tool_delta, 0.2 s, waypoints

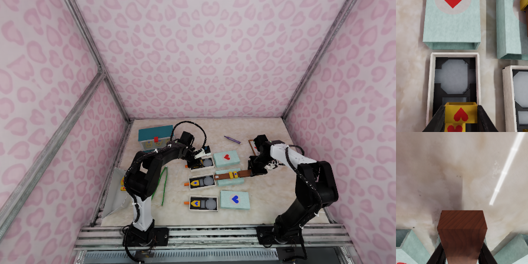R 289 844 407, -21 98 -3, 13 0 -99, 34. L 10 845 470, 58 81 10, 19 -2 -98, 35. Camera 893, 0 77 64, 100 0 0

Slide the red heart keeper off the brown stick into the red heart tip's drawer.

R500500500500500500466 L507494499500503501465
